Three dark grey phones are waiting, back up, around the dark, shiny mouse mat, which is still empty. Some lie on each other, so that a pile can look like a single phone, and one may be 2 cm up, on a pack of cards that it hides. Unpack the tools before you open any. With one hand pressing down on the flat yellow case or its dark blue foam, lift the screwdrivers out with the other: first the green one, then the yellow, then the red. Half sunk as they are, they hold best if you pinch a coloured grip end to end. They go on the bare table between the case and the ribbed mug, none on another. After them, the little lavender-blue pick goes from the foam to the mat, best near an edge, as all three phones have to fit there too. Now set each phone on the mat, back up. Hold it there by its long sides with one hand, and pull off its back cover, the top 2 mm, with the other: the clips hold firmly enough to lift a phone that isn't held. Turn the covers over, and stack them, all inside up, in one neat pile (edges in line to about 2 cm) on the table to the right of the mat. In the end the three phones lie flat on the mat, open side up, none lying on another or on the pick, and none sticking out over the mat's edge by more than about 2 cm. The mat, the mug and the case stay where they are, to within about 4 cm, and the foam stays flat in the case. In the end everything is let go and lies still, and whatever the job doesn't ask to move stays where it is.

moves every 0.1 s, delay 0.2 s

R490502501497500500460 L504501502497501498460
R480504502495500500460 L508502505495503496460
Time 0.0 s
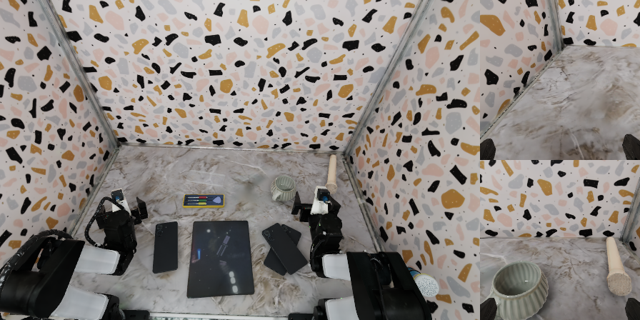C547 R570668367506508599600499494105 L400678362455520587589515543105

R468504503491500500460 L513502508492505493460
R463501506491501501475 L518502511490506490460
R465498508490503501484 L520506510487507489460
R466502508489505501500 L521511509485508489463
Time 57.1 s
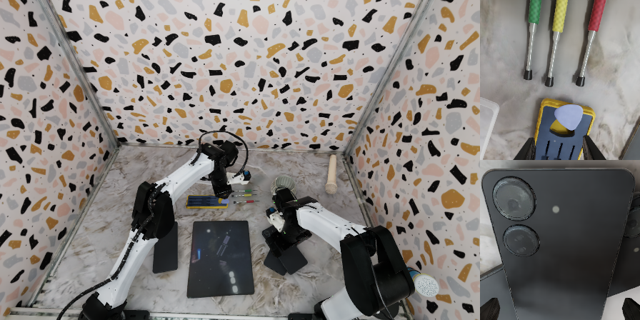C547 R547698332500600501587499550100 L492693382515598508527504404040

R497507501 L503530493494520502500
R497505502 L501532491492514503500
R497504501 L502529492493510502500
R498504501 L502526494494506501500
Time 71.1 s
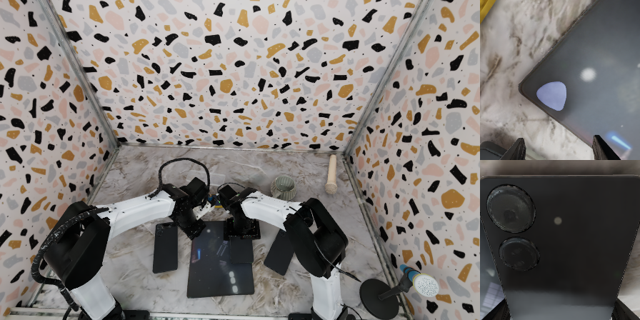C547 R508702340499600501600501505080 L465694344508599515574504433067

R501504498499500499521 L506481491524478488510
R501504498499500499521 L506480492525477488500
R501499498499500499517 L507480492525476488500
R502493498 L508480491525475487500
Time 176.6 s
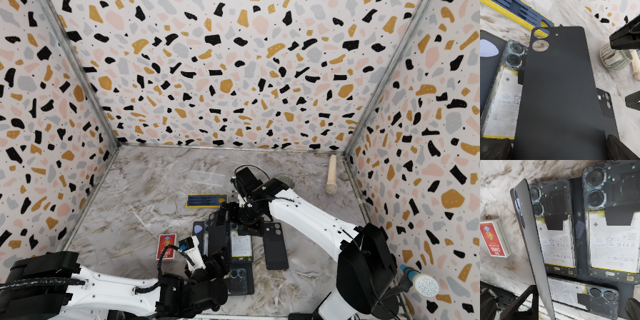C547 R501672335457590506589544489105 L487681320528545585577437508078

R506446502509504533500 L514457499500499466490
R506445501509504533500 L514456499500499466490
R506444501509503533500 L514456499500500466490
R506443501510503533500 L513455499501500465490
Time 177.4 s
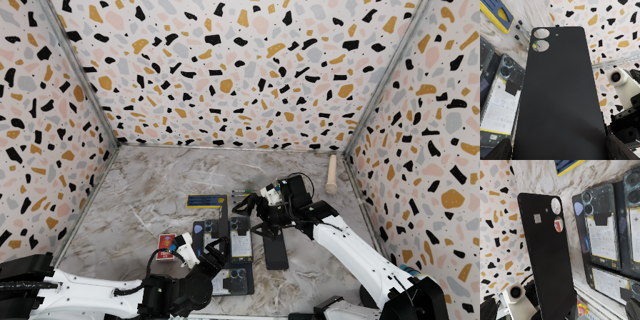C547 R509658335419556519553583481105 L493665320544526586535407510078

R490452499512501525500 L508447500501499463490
R482459499511500519500 L506448500501498464490
R479464500511500514500 L505452500501498466490
R481466500512500511500 L504458499501499471490
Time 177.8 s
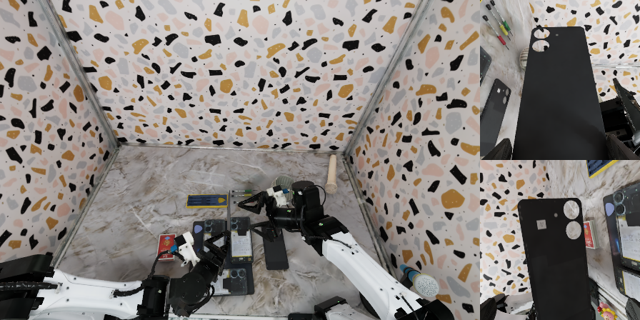C547 R509653335410536525532593479105 L496655319549513586509401510078

R485471504511502508500 L503467500501499478490
R490475505510503506500 L501472500501500483490
R491476505510503505500 L501477500501500487490
R493477505510503504500 L501480500501500489490
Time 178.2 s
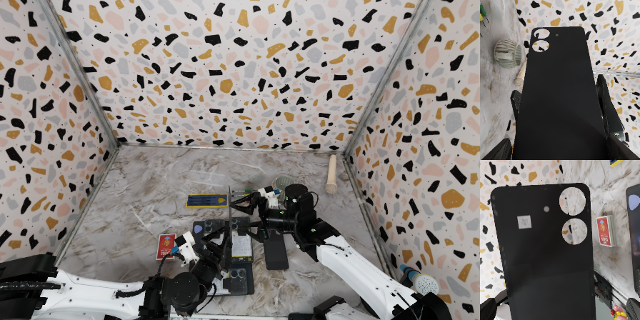C547 R502651334407529524525595481105 L497649319549504587490401510078

R495478505509503504500 L501482500501500491490
R496478504509503504500 L501482500501501491490
R495478504509502504500 L501484499501501492490
R496478503509502504500 L501486499501501494490
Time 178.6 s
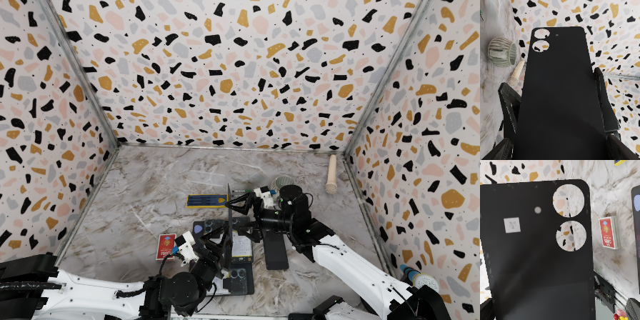C547 R499651334407529524525595482105 L497647319549502587486401510078

R498480503508502504500 L501489500500501495490
R500481502507502503500 L502490499500501497490
R501482502507502503500 L502492499
R502483502506501502500 L501494499
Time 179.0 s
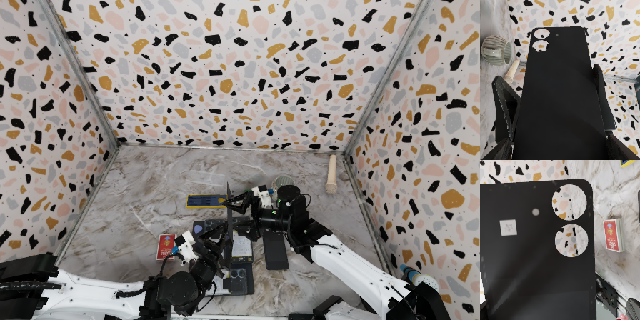C547 R498650334407527525523596484105 L497645320548500588482402509078

R502485501506501502500 L500496499
R502486501505501502500 L500497499
R502487501505501501500 L501498499
R502489501504501501500
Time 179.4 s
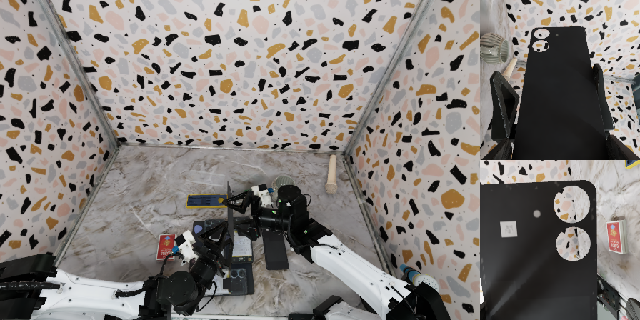C547 R497648335407525526522596486105 L497644319549499587480402510078

R501492501503501501500 L499503501
R500494501 L499504501
R500495501 L499505501
R500495500 L499505501
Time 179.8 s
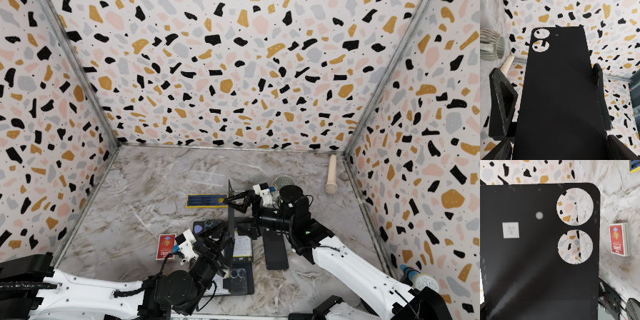C547 R498647335407524528521597488105 L498642319549498587478403510078

R500495500 L499505501
R500495500 L499505501
R499496500 L499505500
R499497501 L499504500
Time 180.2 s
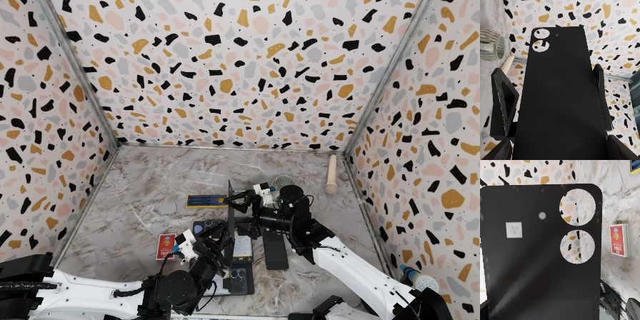C547 R498646335407524528521597488105 L498642319549498587479403510078

R500498500 L499504501
L499503501
L499503500
L499503500
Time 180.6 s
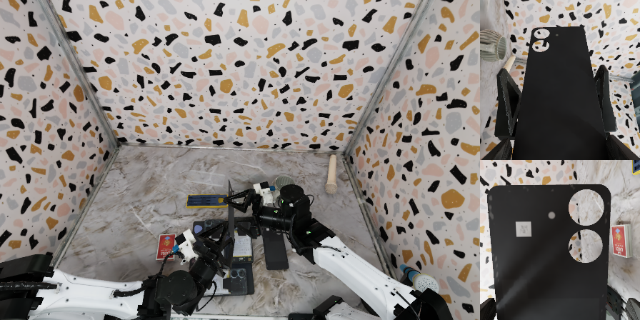C547 R498646335407523529521597489105 L498643319549498587479403510078

L499503500
L499503500
L500503500
L500502500
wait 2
R500500500500499500466
R500500500500499500466
R500500500500499500481
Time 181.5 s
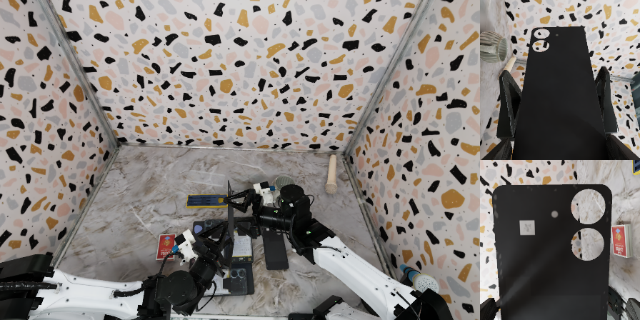C547 R498645335407523529521597489097 L498643319549499587480403510078

R499502499499499499492
R499502499499499499492
R499502499499499499492
R500502500
R500502499
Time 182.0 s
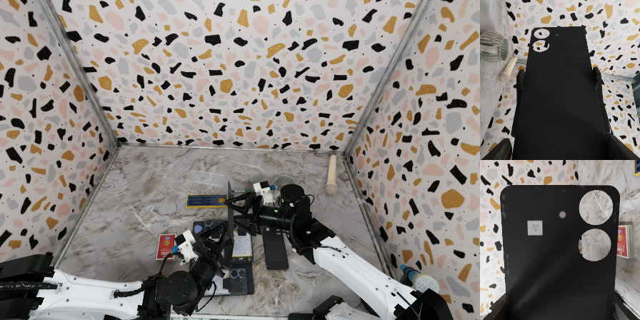C547 R498645335407523529521597490079 L498644319549499587481402510078

R499503499
R499503499
R500503499
R500503500
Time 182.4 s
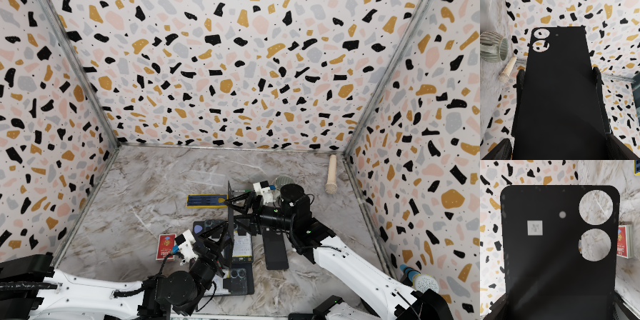C547 R498645335407523528521597490079 L498644319549499587480402510078

R500503499
R500503499
R500503499
R500502499
R500502499
R500502499
R500502500
R500502500 L500500500501500499517
R500502500 L500500500501500499517
L500499500500500499513
R501497502
R501495503502502502490
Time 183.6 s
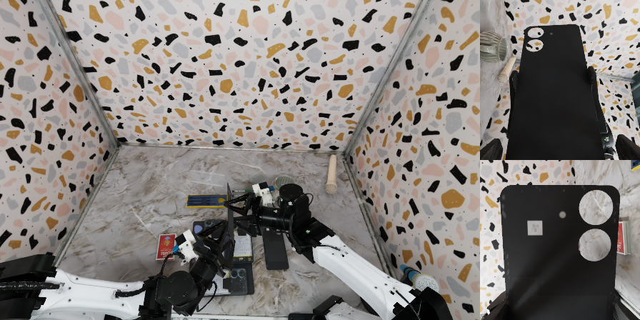C547 R498646334407525526522597488079 L498643319549498587480402509094

R501495503502502502490
R500495503502502502490 L489503500
R500496502502502501490 L479505499500500501500
R504502503502502497490 L467508501501502506500
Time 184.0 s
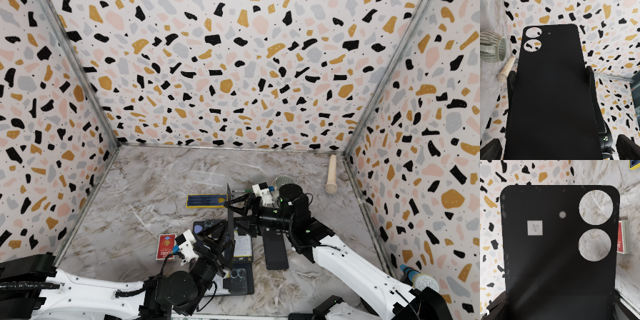C547 R498646334407525526522597488079 L498643319549498587480402509094

R509508502502501493490 L462507503502503511500
R516518501503500485490 L466508508503504518500
R522526500503499479490 L472512510504506525500
R526530501504499474490 L479519510504508531500
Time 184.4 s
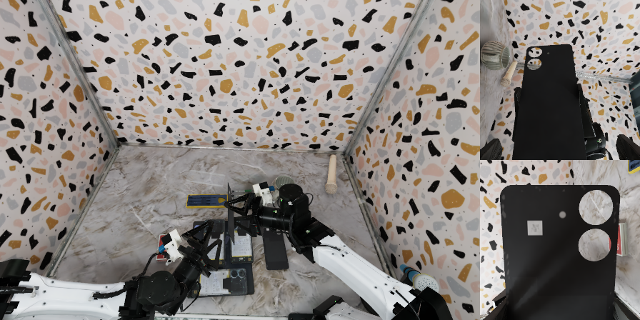C547 R498647335407525527523597489079 L489644319549498587481402508094

R529533499504498472490 L480524509504509534500
R530538497503497470490 L481526508504510535500
R531541496502497469490 L481527507503511536500
R531543496501497468490 L481526506503511535500
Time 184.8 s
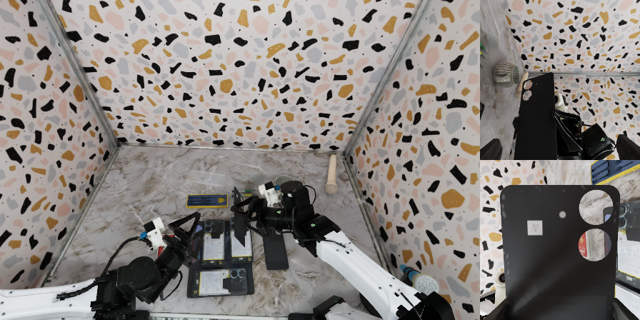C547 R505654336415544529545589494079 L477643325550504586502400503094

R532543496501498468490 L481524506503512535500
R534542497501498468490 L482519505503512533500
R534540498501498469490 L482514505503513532500
R534538498501498469490 L482508504504513530500
